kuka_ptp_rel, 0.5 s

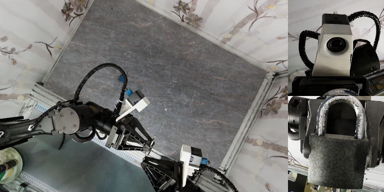R joints 44 51 79 -28 -38 67, 105 -54 497, 12 99 0, 37 -5 -93, 15. L joints -48 67 74 7 37 -83, 151 -29 510, 4 -98 18, -30 16 94, 31. Camera 234 31 920, 5 2 -100, 48 -87 1

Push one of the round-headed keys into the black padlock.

R: PTP_REL {A1 -0.12, A2 0.14, A3 0.10, A4 0.04, A5 -0.12, A6 0.00}
R: GRIP(0.0)
L: PTP_REL {A1 0.04, A2 0.05, A3 0.00, A4 0.02, A5 0.24, A6 -0.05}
L: GRIP(18.9)
